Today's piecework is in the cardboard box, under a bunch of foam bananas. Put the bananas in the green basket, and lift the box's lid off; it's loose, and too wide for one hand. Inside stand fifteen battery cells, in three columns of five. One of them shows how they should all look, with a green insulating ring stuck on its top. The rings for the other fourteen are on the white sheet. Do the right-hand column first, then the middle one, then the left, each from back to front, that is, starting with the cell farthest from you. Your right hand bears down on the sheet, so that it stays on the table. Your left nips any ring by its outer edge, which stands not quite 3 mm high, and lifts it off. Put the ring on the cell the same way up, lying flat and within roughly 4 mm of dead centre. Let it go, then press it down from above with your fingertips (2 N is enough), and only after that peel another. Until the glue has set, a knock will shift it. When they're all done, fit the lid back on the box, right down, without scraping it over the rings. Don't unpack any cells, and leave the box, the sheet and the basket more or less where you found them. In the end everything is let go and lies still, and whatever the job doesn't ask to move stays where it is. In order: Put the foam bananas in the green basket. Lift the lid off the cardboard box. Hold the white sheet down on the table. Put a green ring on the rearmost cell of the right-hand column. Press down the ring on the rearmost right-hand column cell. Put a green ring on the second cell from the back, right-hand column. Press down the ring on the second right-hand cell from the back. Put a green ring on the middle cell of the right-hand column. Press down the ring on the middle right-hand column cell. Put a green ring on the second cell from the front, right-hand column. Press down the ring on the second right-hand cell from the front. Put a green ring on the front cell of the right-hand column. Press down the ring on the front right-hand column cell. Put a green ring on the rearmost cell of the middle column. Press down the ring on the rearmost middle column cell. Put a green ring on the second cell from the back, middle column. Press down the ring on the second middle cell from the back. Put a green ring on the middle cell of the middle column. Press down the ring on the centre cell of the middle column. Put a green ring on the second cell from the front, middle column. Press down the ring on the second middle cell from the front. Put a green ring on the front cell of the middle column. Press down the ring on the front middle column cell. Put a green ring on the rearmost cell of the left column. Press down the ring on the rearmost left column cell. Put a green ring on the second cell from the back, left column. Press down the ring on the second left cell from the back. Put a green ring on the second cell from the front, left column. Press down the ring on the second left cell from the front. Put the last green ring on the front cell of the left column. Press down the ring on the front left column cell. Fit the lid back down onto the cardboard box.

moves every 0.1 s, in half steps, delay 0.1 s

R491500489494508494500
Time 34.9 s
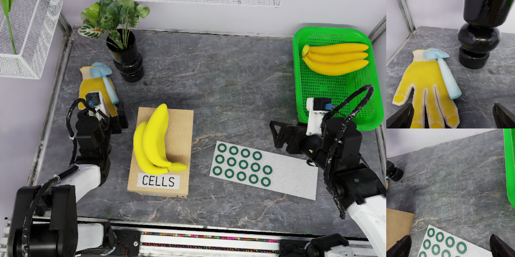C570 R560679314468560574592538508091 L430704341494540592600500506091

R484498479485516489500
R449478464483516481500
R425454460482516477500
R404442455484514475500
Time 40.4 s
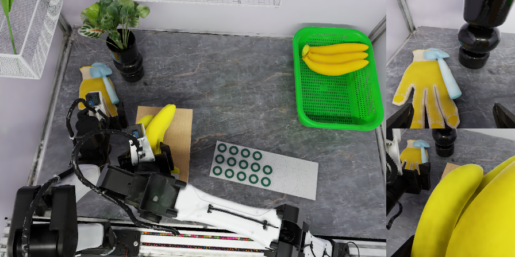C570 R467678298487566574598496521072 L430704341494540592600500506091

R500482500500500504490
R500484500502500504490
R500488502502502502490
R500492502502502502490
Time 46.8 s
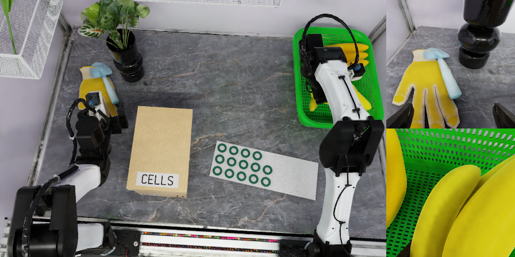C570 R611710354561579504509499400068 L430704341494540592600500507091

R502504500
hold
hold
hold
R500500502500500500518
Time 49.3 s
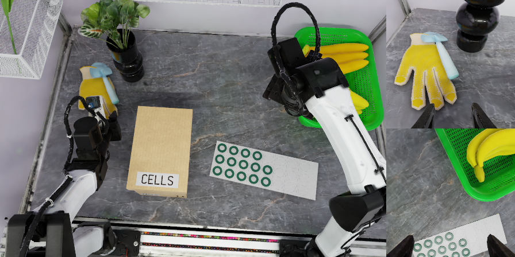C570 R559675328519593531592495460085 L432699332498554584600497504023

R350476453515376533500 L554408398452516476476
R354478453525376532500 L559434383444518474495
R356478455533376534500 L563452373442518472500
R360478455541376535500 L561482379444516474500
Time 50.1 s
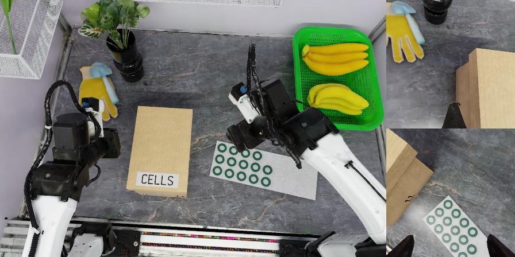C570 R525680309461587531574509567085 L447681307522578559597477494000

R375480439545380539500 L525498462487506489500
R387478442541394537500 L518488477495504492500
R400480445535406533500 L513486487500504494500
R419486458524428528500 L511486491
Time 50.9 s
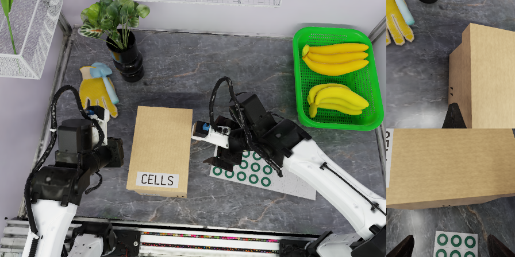C570 R507684299436576510516500599085 L449683302526580554596473493000

R475476488505486518500 L506488500
R475476488503486516500 L504492500
R477478488503488516500
R479480488503490514500
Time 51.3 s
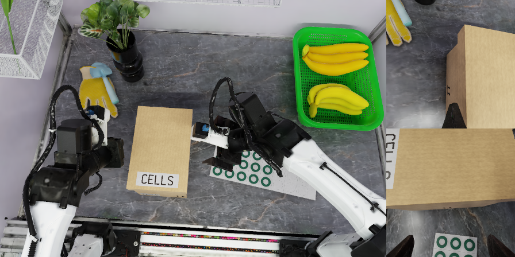C570 R506684299435575509513500599085 L450681302527579554596472492000

R485484491503492510500
R493490492500496506500
R500494496
R502496498
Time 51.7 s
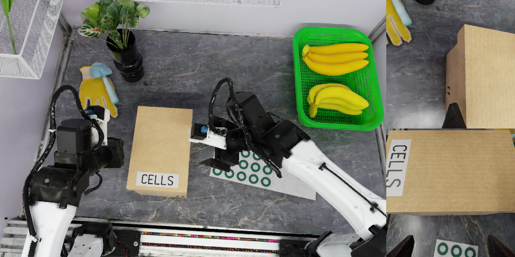C570 R503682298431572507509499600085 L450681302527580554596472492000

R504498498
R504498498
R504498498
R504498500
hold
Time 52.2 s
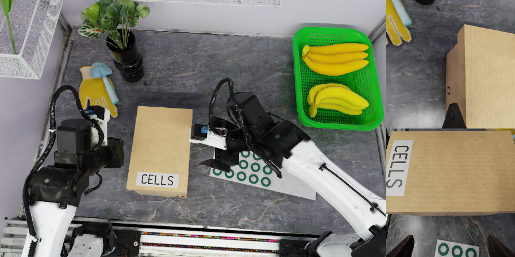C570 R503682298430571507509499600085 L450681302527580554596472492000

hold
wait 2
R496506504502500500500 L500504504502498500500
R492510507504502502500 L500508506
R485520509 L504518506504496500500
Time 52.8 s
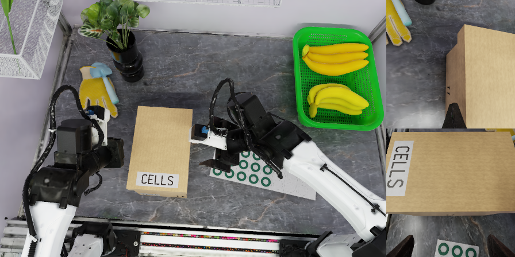C570 R503682297430571507509499600085 L450681302527579554596472493000

R479528510 L509530507
R477532510 L510544501
R477542510 L508550501
R481544509500502498500 L504544502498494502500
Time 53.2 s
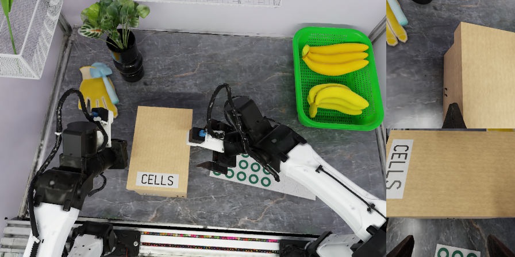C570 R501684297429570507508498600085 L452684302528579555595471492000

R485542509 L500536502498494502500
R483534511498502496500 L504526502
R479528510 L512524499498498502500
R481522509 L510520497
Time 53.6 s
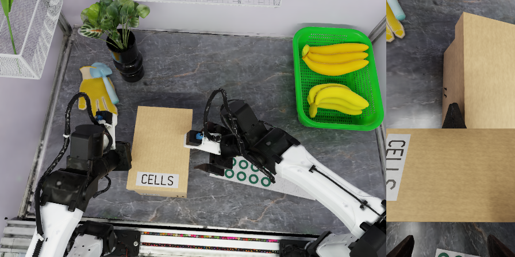C570 R499688296429570507508498600085 L455687302528579555596471493000

R487516511 L502518500
R491510515 L494518500
R491510515 L494518500
R491510515 L494518500
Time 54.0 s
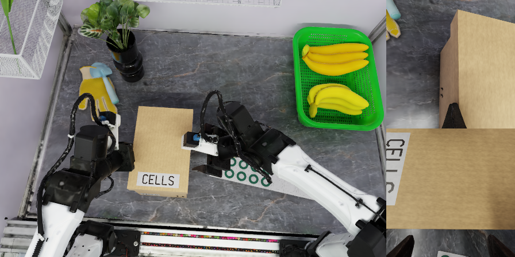C570 R499689296429571506507499600085 L456687301529579555595471492000

R491510515 L494518500
R493508513 L496516500
R495502508 L496510500
R496496504 L498506502
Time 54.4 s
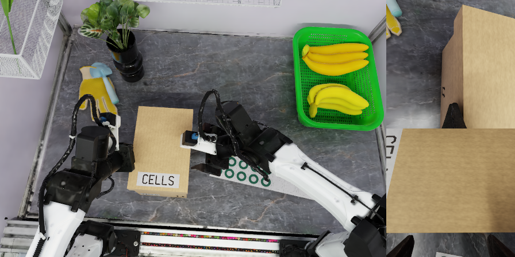C570 R498691297430571507509499600085 L455689301527579554596472493000

R496494502
hold
hold
hold
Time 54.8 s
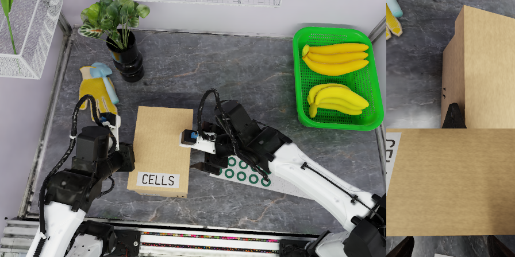C570 R498690298430571507509498600085 L455689302527579555596472493000

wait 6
R496500500 L506498498500502498500
R492498501500498502500 L510498497
R476482502505494510500 L528492496499510490500
R464468501507490517500 L546488493501518482500
R456458499510488521500 L555484488500522478500
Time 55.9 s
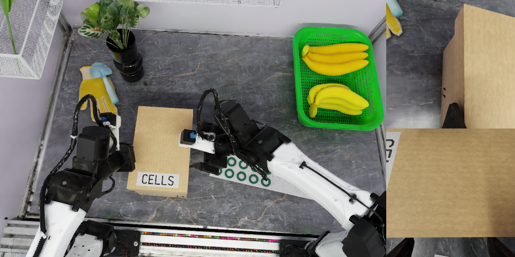C570 R497691298430571507509499600085 L455689302527580554596472494000

R448450496512486527500 L567482483498528472500
R446426498514486527500 L563464487500526474500
R446404502518486529500 L562446491504524476500
R446404502518486529500 L562446491504524476500
R446414502518486531500 L562450491504524476500
R446424502518486531500 L562460491504524476500
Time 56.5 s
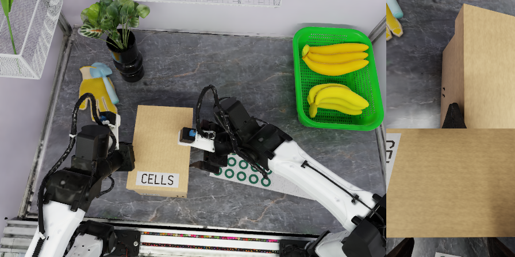C570 R497688298431572507509499600085 L455688302527580554596472493000

R444426502518486531500 L562464491504524476500
R444426502518486531500 L562464491504524476500
R444426502519486533500 L562464491502524476500
R444428502521486533500 L562464491502524474500
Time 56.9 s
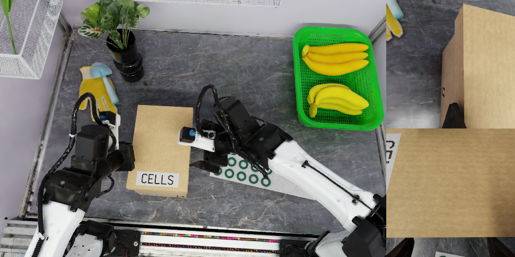C570 R497688298431572506509499600085 L455687302527580554596472493000

R444428502521486533500 L562464491504524474500
R444428502519486533500 L562462491504524474500
R444428502519486533500 L562462491504524474500
R450420498518484531500 L559456487500524476500
R453410494516484529500 L557448482498524476500
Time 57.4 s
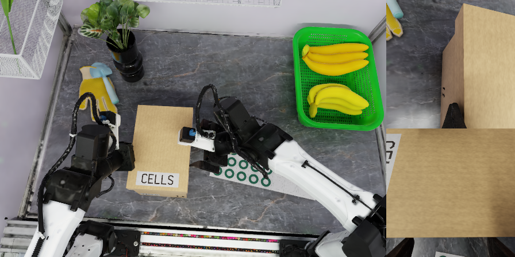C570 R497688298431572506509499600085 L455687302527580554596472493000

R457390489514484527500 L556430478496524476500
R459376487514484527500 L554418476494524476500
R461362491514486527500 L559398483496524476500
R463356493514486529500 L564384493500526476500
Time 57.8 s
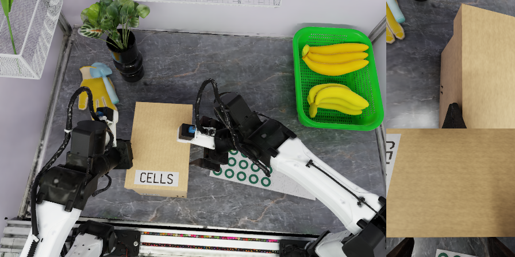C570 R496680298430571507507498600085 L457680301529579553595471492000

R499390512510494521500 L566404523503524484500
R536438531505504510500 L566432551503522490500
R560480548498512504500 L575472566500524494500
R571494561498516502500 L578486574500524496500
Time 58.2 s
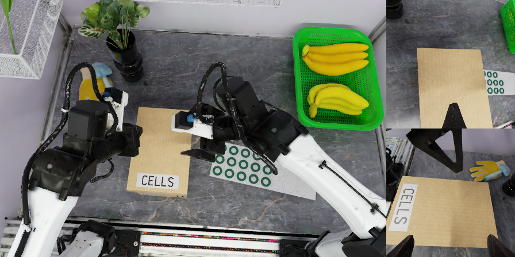C570 R494664303423562511508492599085 L468667309542577549591463480000

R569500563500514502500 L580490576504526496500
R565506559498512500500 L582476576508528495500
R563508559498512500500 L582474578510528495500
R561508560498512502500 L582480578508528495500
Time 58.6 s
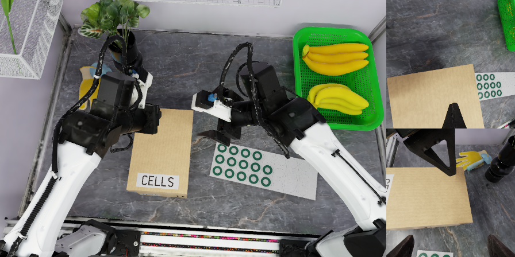C570 R504664313424562519518492598085 L478670319545579542589463474000

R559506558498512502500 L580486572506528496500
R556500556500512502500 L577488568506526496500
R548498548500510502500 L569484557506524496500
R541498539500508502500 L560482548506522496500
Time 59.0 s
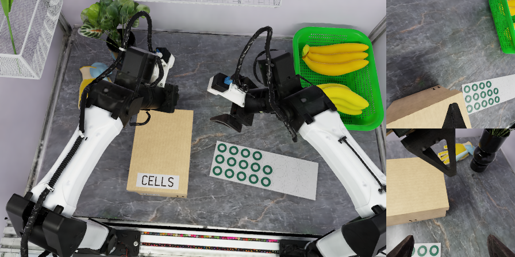C570 R513666324427563526527492596085 L489671332549579537586462465000

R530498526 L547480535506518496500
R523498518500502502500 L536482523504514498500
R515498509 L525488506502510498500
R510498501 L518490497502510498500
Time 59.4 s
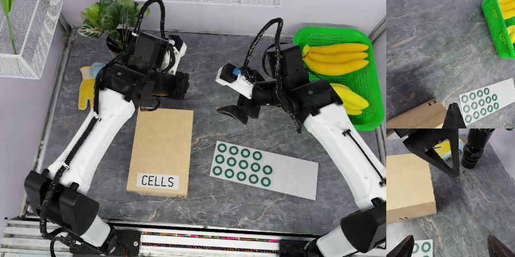C570 R517666329428563529531492595085 L494670339552578536584462460000

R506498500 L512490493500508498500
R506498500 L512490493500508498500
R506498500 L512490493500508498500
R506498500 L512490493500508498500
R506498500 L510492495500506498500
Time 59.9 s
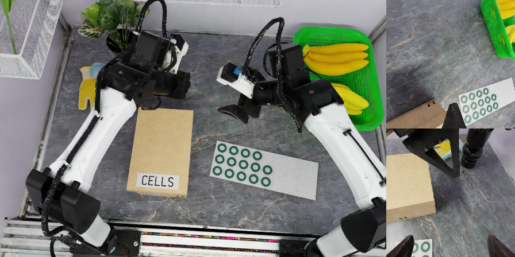C570 R518666329428563529531492595085 L495670339553577535583462459000

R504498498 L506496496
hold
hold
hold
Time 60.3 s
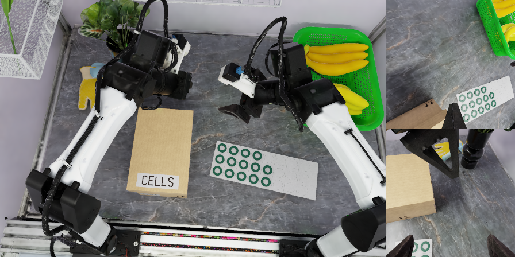C570 R518666329427562529530492595085 L496669338554577534582461457000

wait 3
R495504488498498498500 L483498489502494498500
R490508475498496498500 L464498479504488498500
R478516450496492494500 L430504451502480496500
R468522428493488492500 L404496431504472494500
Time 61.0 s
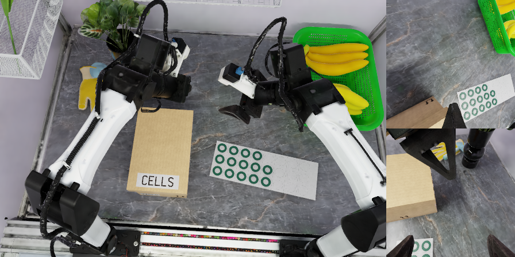C570 R518668328428564527530494595085 L494673334553578532582461459000

R457516409495484492500 L386488424505466492500
R457508405497484490500 L384488425505464492500
R463510411499486490500 L388500424504466494500
R466514416499488490500 L390512420500468494500
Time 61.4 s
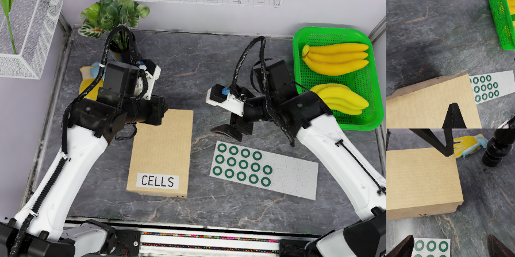C570 R511671315427566517520497598085 L478671322550577540586459469000

R472520424497490490500 L396516420498470494500
R473518434497492492500 L399518417496472494500
R478516446500494494500 L412518424498476494500
R480514451502494494500 L423524432498480496500
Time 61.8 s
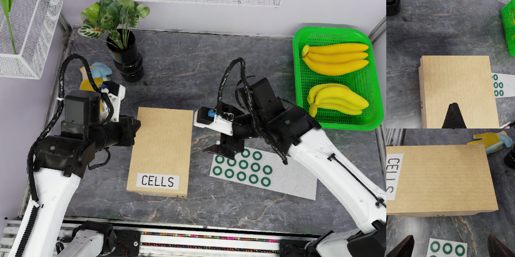C570 R505675302429570507510500599085 L459672309544574550589457485000

R485516467504496496500 L440532448498486496500
R491518481506500498500 L455538461500488498500
R497520490 L474544474498494498500
R501518492504504498500 L489544481498496498500
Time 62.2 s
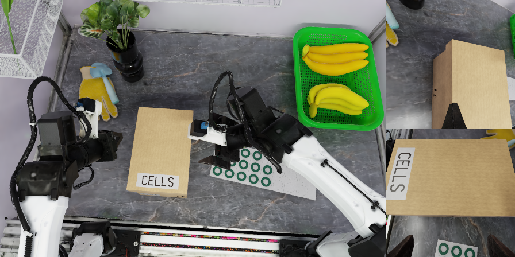C570 R503679298430571504507501600085 L451675304541574553590456493000

R500504496 L495528490
R498494498506502502500 L496516496
R498492498506502502500 L494504500
R500492496506502502500 L494504500
